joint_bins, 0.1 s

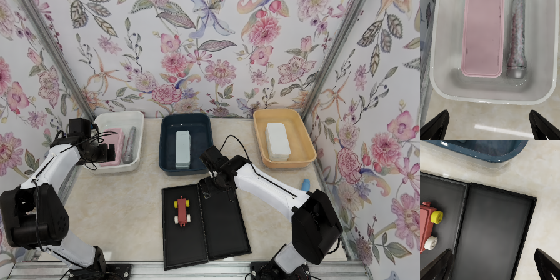R joints 41 89 69 -50 8 16, 274 -97 130, 34 10 -94, 38 -92 4, 93. L joints 9 93 74 -42 0 0, 395 369 151, 47 8 -88, 16 -99 0, 93. Camera -138 -58 888, 64 -1 -77, -1 -100 1

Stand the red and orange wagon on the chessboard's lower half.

123 126 126 128 126 121 255 128 128 128 128 128 128 255
